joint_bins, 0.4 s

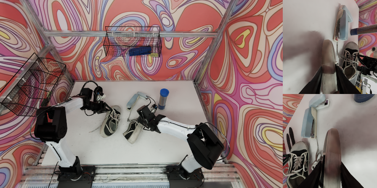R joints 42 88 50 -16 12 69, 301 -74 89, 56 23 -80, -36 -80 -48, 39. L joints -3 108 69 -34 44 -6, 381 169 82, 18 -71 -68, -13 -70 70, 32. Camera -118 -57 873, 63 -1 -78, -1 -100 0

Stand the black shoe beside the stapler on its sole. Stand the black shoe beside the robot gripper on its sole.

128 124 141 111 127 129 0 129 129 128 129 130 129 124
